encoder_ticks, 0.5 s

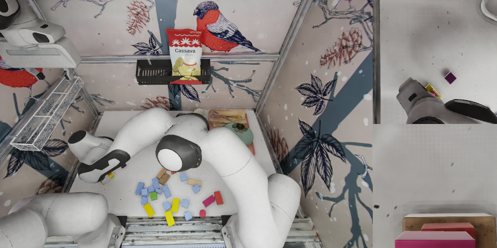R joints 49 52 25 -84 -21 131 -7, 248 370 77, -6 3 -100, 74 67 -2, 28. L joints 2 -34 4 -116 2 80 52, 339 353 578, -3 0 -100, -1 -100 0, 78. Camera -120 -58 881, 65 0 -76, -1 -100 0
2611,2640,2333,1094,1805,3543,1968,28,2076,1662,2090,728,2074,2963,2634,78

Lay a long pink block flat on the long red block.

2638,2654,2310,1130,1777,3516,1976,22,2076,1662,2090,728,2074,2963,2634,78
